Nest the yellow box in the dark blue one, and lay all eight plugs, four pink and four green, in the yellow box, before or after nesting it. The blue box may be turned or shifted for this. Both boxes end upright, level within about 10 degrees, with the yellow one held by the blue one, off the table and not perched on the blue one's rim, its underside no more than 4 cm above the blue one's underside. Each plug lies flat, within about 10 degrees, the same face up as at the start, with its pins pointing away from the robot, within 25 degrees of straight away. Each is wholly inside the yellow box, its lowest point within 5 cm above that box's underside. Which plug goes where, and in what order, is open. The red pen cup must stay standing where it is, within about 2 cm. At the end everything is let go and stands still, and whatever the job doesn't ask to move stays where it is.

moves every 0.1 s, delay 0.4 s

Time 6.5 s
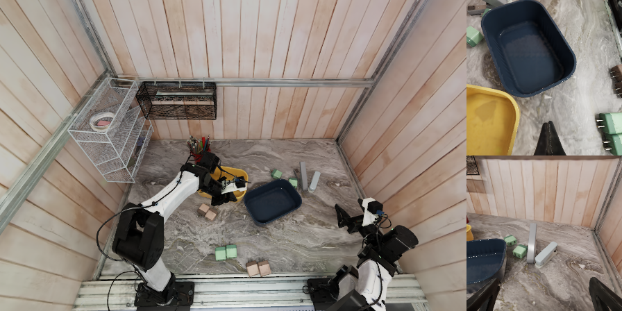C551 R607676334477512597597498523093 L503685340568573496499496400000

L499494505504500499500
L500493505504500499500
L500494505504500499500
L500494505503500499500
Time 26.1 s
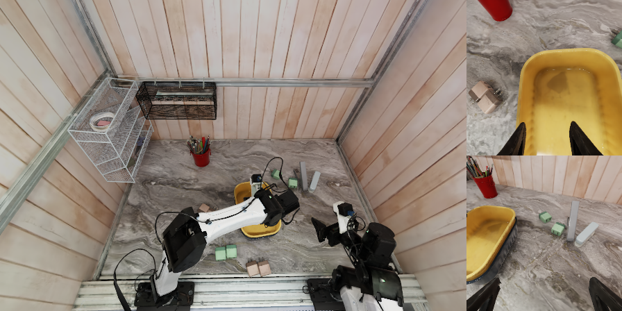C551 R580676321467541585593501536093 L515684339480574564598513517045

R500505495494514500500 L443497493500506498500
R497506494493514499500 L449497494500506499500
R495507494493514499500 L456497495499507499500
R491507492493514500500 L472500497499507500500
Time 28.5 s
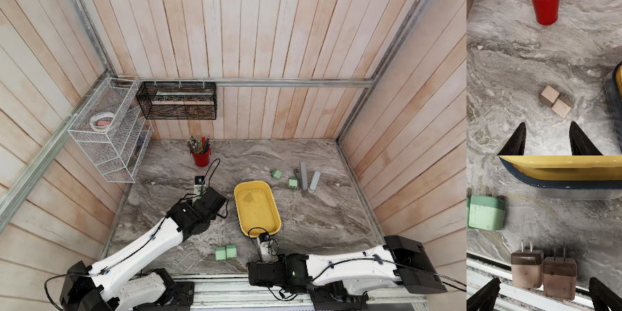C551 R525708288475590535595517524093 L469678334487574566599509510045

R503502501
R503502501
R503501501
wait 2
R501502500
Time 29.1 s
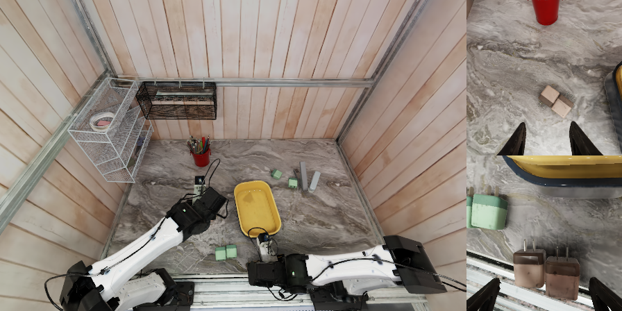C551 R524708287474590534595518524093 L469678334487574566599509510045

R501504500
R501510500
R502517500500499499500
R500519499
R497517499
R494512498501499498500
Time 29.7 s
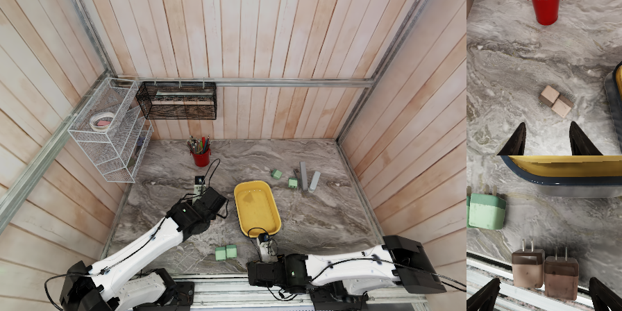C551 R524708287475590534595517524093 L469678334487574566599509510045

R495509499502499497500
R496508499502499494500
R495505500503500493500
R496505501504500492500
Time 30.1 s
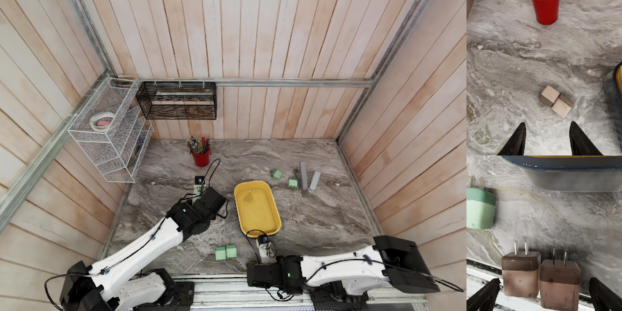C551 R525713287477591534596515524093 L469678334487574566599509510045

R498504501505500492500
R500503501505500492500
R501502502505500493500
R502500503504500496460
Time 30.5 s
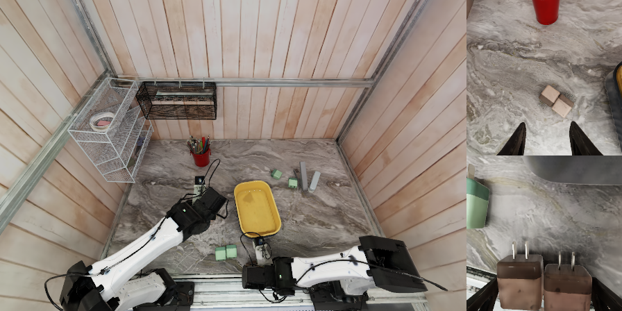C551 R523716287482592534596510525093 L469678333487574566599509510045

R502498503503500498460
R502498502503500499460
R502498502503500499460
R501498502503499499460
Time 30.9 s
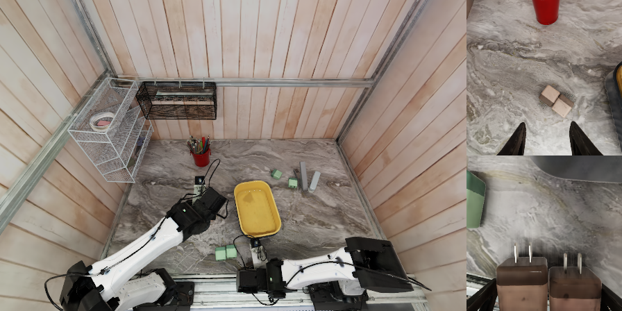C551 R522718286489593536597501525089 L469678333487574566599509510045

R501498502
R500493502
R499488501
R498470500
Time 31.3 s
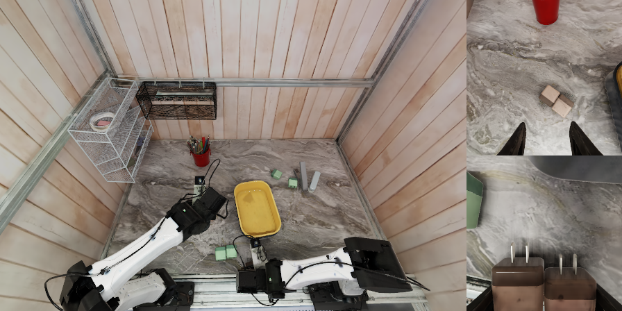C551 R523718287490592537597500525084 L469678333487574566599509510045

R497454500500500501490
R498433502
R501422504500502501490
R508430516
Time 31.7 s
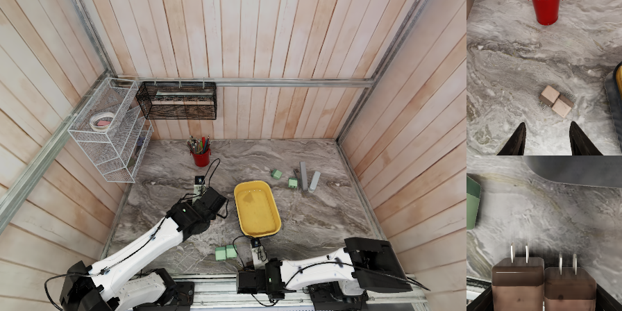C551 R523717287492592539597498525084 L469677334487574566599509510045

R513443529500503496490
R518469551500503494490
R515485566499501494490
R509497576499499496490
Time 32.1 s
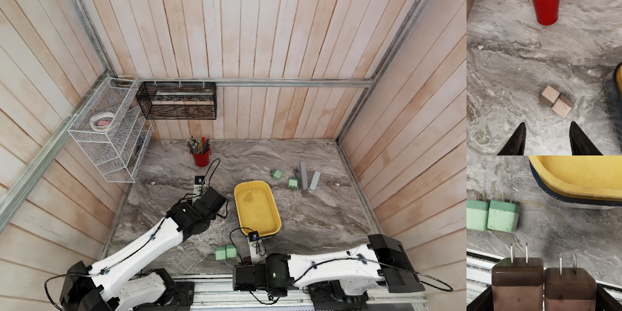C551 R518697287487591539597503525084 L469677334486574566599509510045

R501502578498496499490
R492507579498494501490
R487508581498493503490
R484505575499492504490
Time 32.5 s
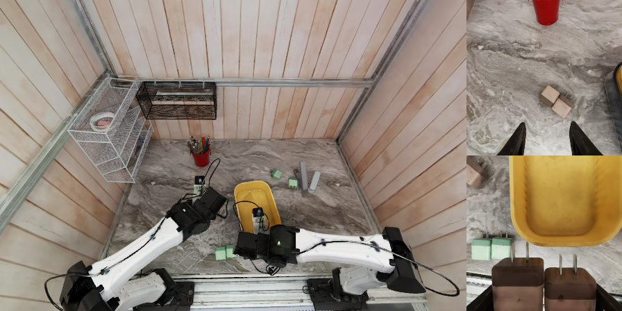C551 R523686305495591541599499515084 L469677334486574566599509510045

R483502570500492505490
R484500551500492506490
R486499536500493506490
R488498519500494505490
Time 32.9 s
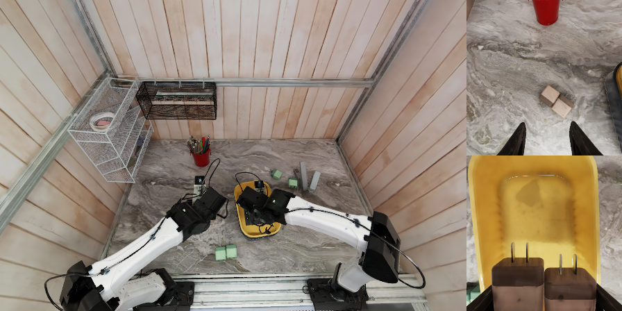C551 R526689332501592539599494511084 L469677334486574566599509510045

R488497510500495505490
R489497506500496505490
R490498504500497505490
R490498504500497505490
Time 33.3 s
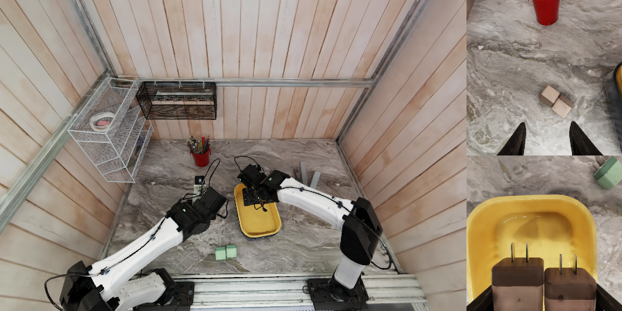C551 R525691348500592539599495513084 L469677334486574566599509510045

R490498504500497505490
R491498504500498505490
R493498504500498503490
R496499503
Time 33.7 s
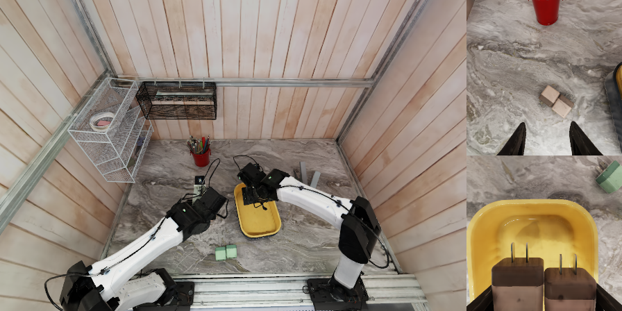C551 R525691349499592538599495515084 L469677334486574566599509510045

R499500502
hold
hold
hold
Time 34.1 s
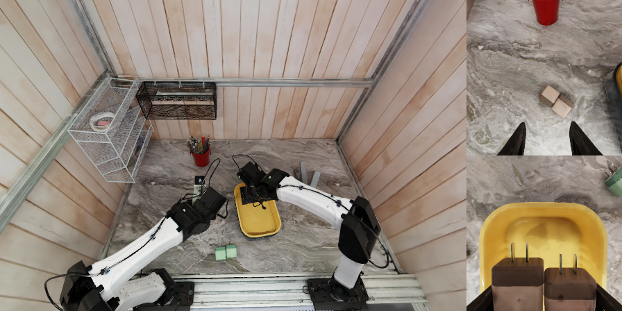C551 R522690349494592538598499518084 L469677334486574566599509510045

hold
R501506500 L503504495498500498500
R501511500501501500490 L506508490495500497500
R502524499 L514518477487501494540
R505537497 L523528464480502492540
R505542497500501500490 L532538450472503488528
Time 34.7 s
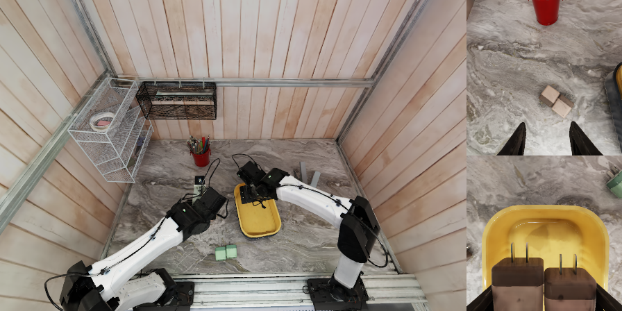C551 R522690350494592538598499518084 L469677334486574566599509510045

R502542500 L536544441467502486508
R499535503502502502490 L537548436463501484505
R498530503502501502490 L537550433461501483500
R498522502 L531550438463501485500
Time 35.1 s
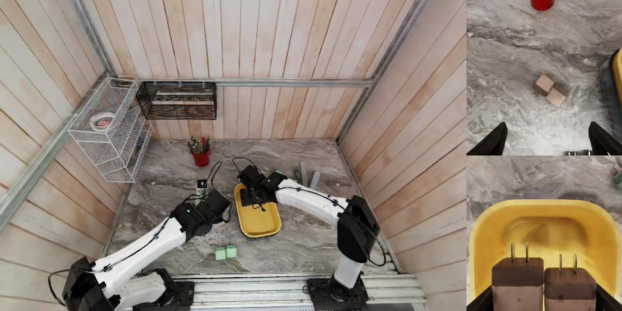C551 R522697349494592538598499518084 L473682328490581558599506509086

R499518501 L526550443465501486500
R500514500 L519540458472501488500
R501513499 L515530470479501490500
R503511498 L510518481487501492500
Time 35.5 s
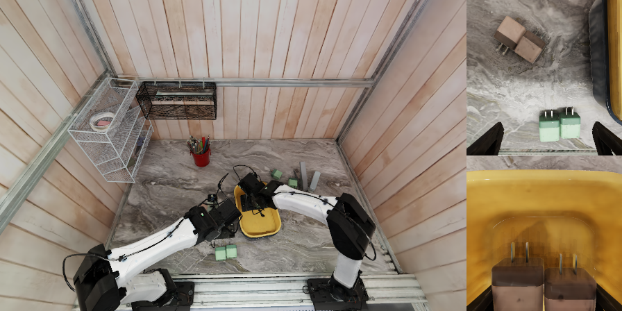C551 R522707349494592539598499518084 L485694313504595531600494506092

R504509497 L506511487491501495500
R505508496 L501508490494500497500
R505508495 L498507491494500499500
R505508495 L497507491495500500500
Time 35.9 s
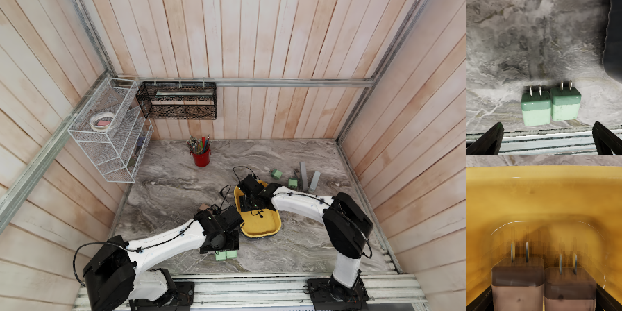C551 R521710350492591540598501518084 L490705302513599507599486507092

R505508495 L496508491495500500500
R504507496 L496507492496500500500
R502504498 L497505495
R501502499 L499501498
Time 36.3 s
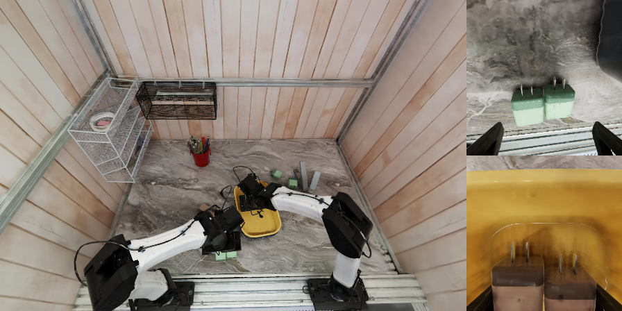C551 R521710351492591541598501518084 L492705301517598505598483507092

R501502499
R501502499
R501502499
R501502499
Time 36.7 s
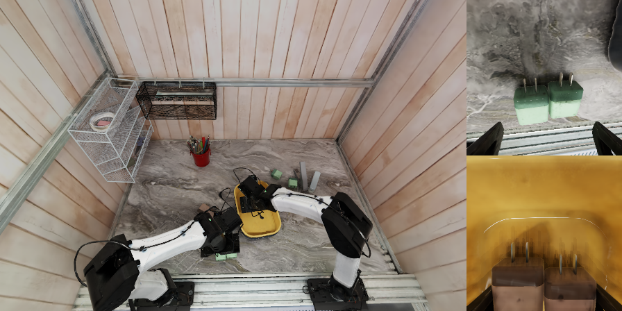C551 R522711350493591540598500518084 L491707299517599501598483508092

R501501499
R501501499
R501502499
R501502499
R501501499
R501501499499501500514
R501501499499501500510
R501501499499500500509
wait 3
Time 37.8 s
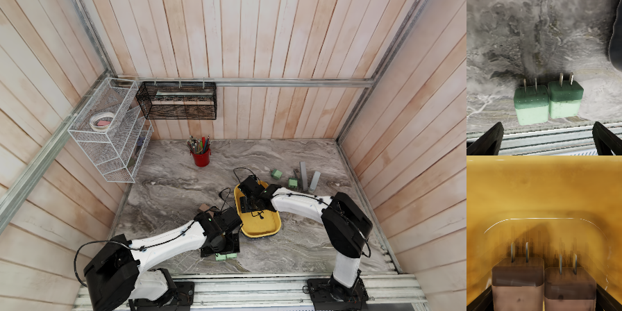C551 R522712350493591540599500517087 L491707299517599501598483508092

R500493500 L501502500
R500488500 L501505499
R499472500500497500500 L502511499
R499455501501495500500 L503516499
R500436506502490501500 L506517500
R503421512503486502500 L509516501
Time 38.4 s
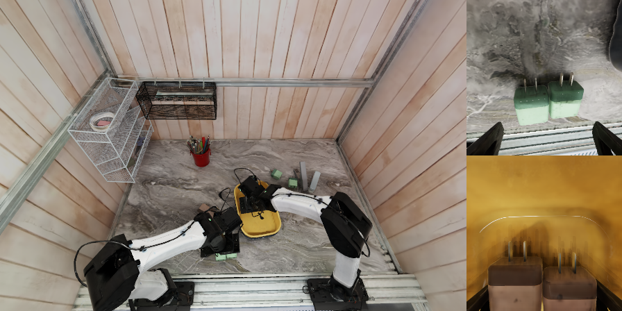C551 R522712350493592539599501517091 L491708299517599501598483508092

R514426524503482503480 L510512501500499502500
R524438532502479501480 L510510501500500504500
R536461542501476500488 L508509500499500507500
R540475549500473499500 L507507503500500509500
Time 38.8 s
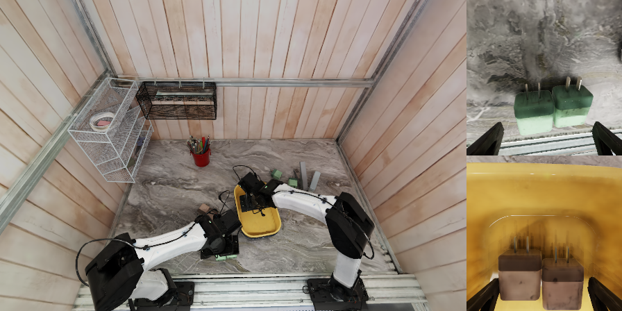C551 R523704350493593537598499521091 L491712299517599501598483508092

R539483553500472499500 L506506504501499510500
R536489555500470499500 L504506503501499511500
R530491549500470500500 L501505502501499510500
R527490545500471501500 L500503502501500509500
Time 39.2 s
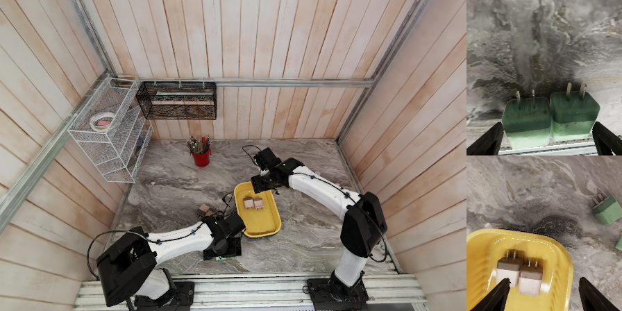C551 R533688363486592537594501533073 L493715298513599499599487509092

R520496535501473501500 L500500502501500507460
R514503526501475501500 L500499502501500505460
R505524512500475501500 L500499501501500504460
R500538507500475501500 L500500501501500503460
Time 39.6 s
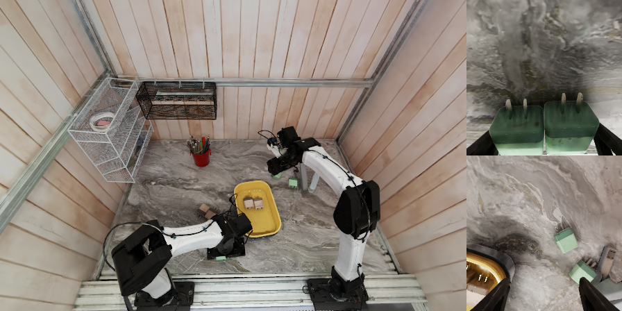C551 R549686384481592533586500550073 L494718299505600498599495509092

R494548503501476502500 L500499501501500503460
R491555503502477502500
R491544504503482503500 L500495501
R492529507505486503500 L500491501
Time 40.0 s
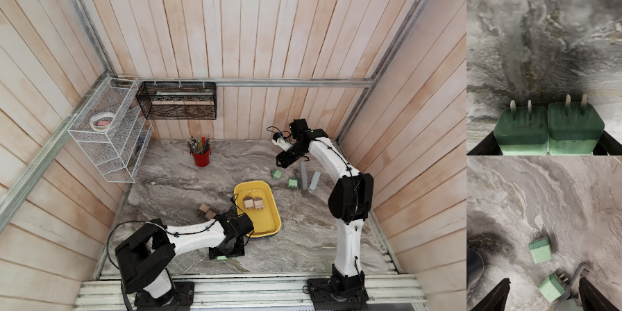C551 R558691393476593528575500566073 L494718299503600498600497509084

R492510509506490504500 L500475500
R492499509506493504500 L500461500
R492496506504495503500 L500441499501499499490
R493497504502496503500 L498428498
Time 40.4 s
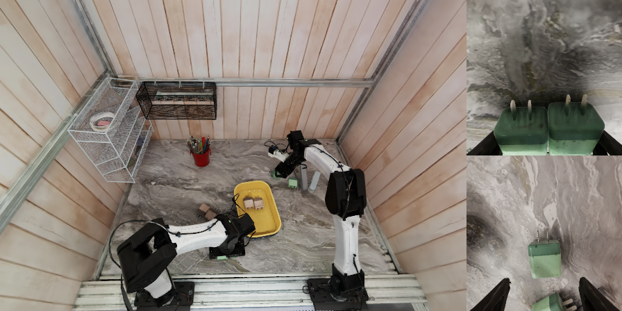C551 R557709391472594519562503578073 L494717299501600499600499509084

R494498502502497503500 L500430501499498501490
R494498502501497503500 L502438504498497503490
R495498502501498502500 L511458513497497504490
R497498501 L519476522496497505490
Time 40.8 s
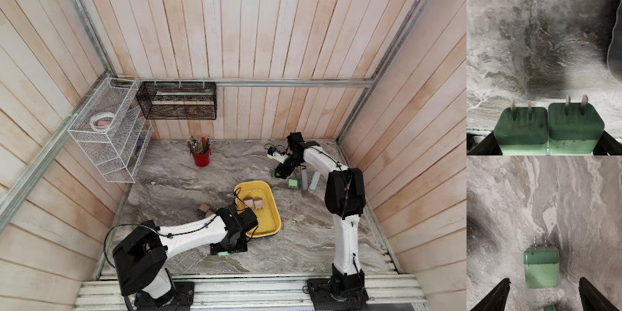C551 R557710393470593521559501581073 L496705301502600500600498510084

R498498501 L528492530496497505490
R499498502 L534498536497497504490
R499498502 L535499537498498502490
R499498502 L534498535
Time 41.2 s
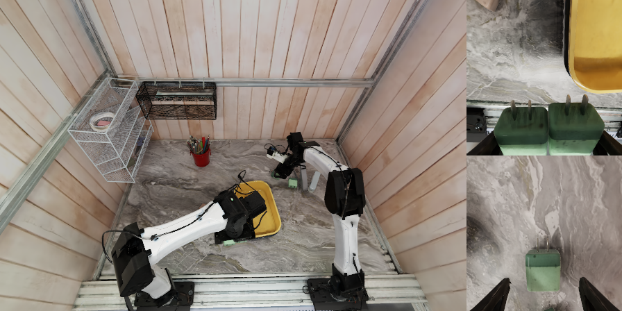C551 R556710393468592521557501582073 L503685305504600503599495511084

R499498501 L527500531499498501490
L523502527
L515509519498499502490
L509514515498499502490
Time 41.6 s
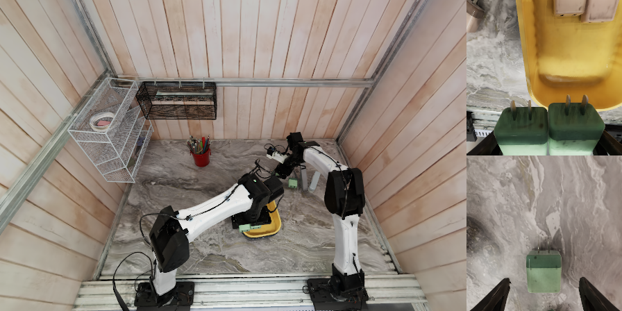C551 R555710393467592521556501583073 L516684317501600501599499515084

L502516508498499502490
L500514506
L500508505
L499506505
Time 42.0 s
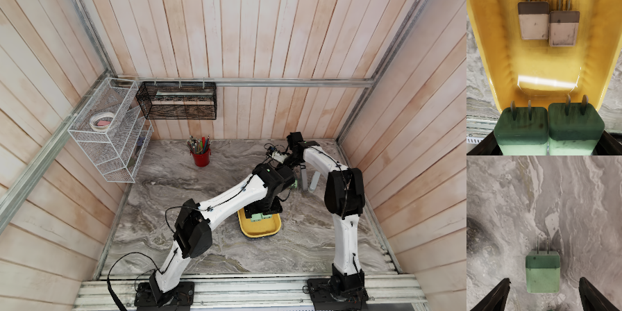C551 R555710393467592521556501583073 L526686326501600501599499516084

L499506504
L498506504
L498506504
L498506504
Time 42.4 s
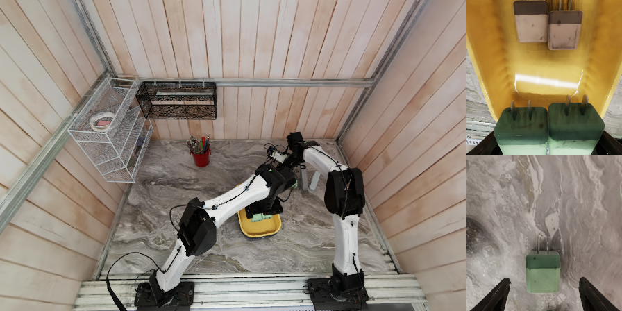C551 R555710393467592521556501583073 L527688326500600500599500517084

L498505503
L500502502
hold
hold
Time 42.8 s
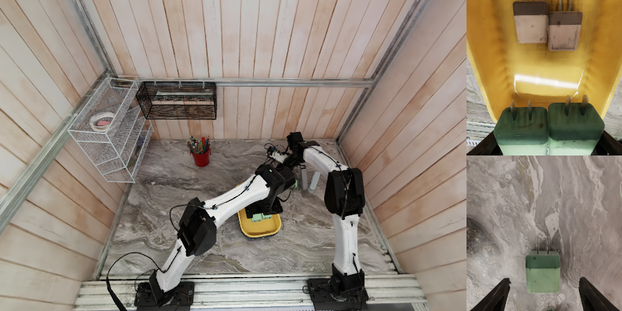C551 R555710393467592521556501583073 L526689327499600500599501517084

hold
hold
R500502500 L501504499
R499504500 L501509499
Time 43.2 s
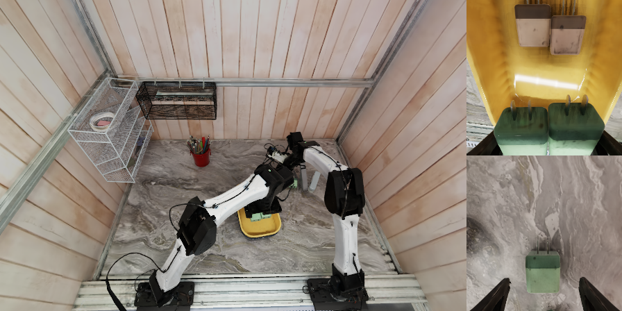C551 R555710393467592521556501583073 L526690328499600500598501518084

R499511501 L500520498500501499490
R499518501 L499528498
R500524500 L501531499501502497490
R500529498 L506526502503502494490
R500528496 L509518505504502493490
R500523497 L510513505504502493490
R500517497 L510506505504501493490
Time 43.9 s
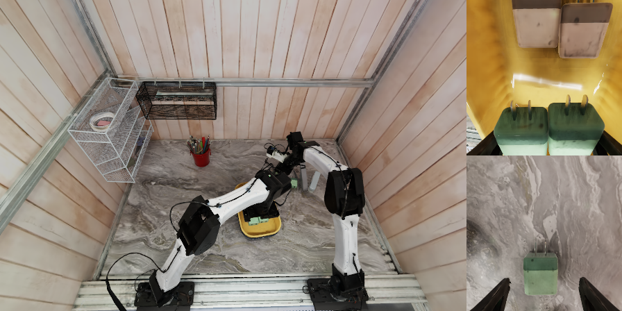C551 R555710395467592523557500583073 L524700326496600497598505517084

R500513497 L508505503503501494490
R501513496 L507501503502500495490
R501513495 L506501502502500496490
R501513495 L505501502
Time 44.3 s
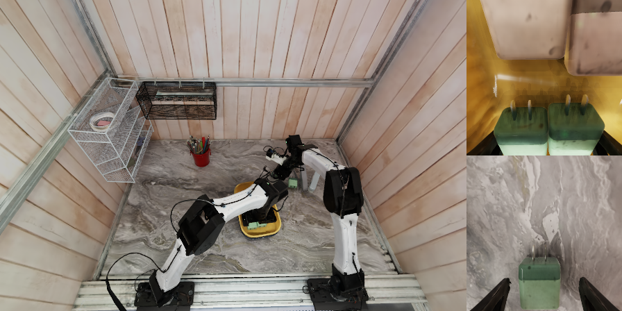C551 R555715395467592523557500582073 L524709326497600498599503515084

R501513494 L503501501
R501511495 L502501500
R500508497
R500503499
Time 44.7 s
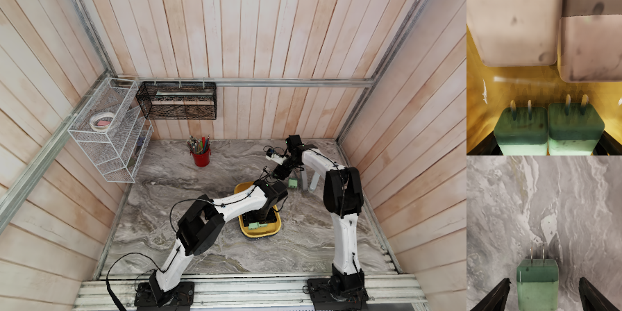C551 R555715395467591523557499582073 L525710327499600499599501515084

hold
hold
hold
hold
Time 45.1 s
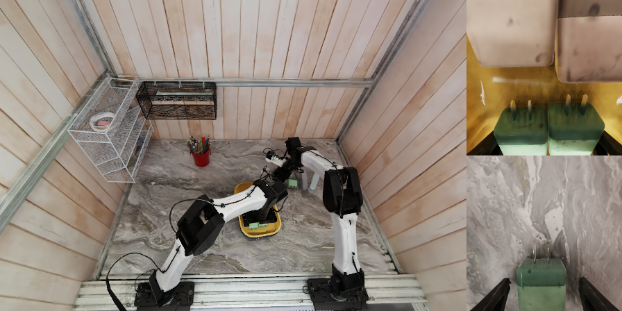C551 R555718394467592521557501582073 L525710327500600500599500515084

R500499500501500500460 L501500500500500500514
R500499500501500500460 L500500500499500501510
R500498500501500500460 L500500500499500501509
R500497501501500500460
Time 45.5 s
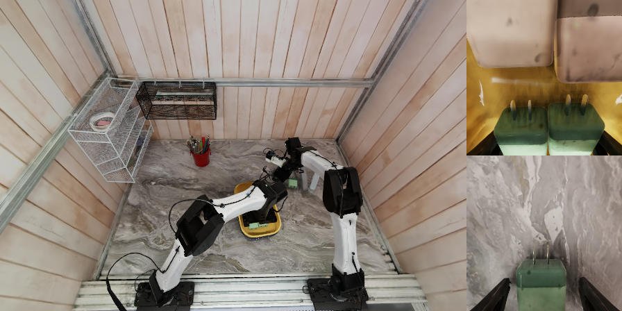C551 R555718394467592521557501582073 L525711327501600500599499515084

R500497501501500500460
R500497501501500500460
R500493500 L499494499
R500488500 L500489500500501500500
